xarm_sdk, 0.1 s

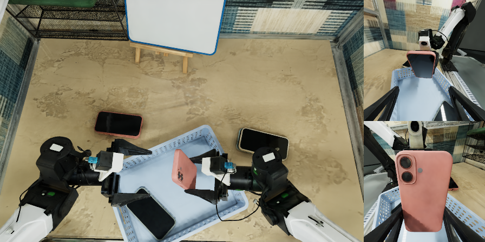R 215 -23 154, 6 98 -21, 99 -8 -12, 74. L 212 85 196, 2 -99 -11, -99 -4 12, 93. Camera 150 -4 756, 32 1 -95, 3 -100 -1
right.set_servo_cartesian([215.1, -22.6, 154.1, -150.8, -75.8, 56.8])
right.set_gripper_position(668)
left.set_servo_cartesian([212.3, 85.3, 195.6, 132.0, -81.0, -40.2])
left.set_gripper_position(841)

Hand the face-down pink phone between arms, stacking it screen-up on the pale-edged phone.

right.set_servo_cartesian([214.7, -21.7, 185.4, -162.1, -86.6, 71.5])
right.set_gripper_position(566)
left.set_servo_cartesian([217.5, 60.8, 220.5, 99.4, -88.5, -8.8])
left.set_gripper_position(849)
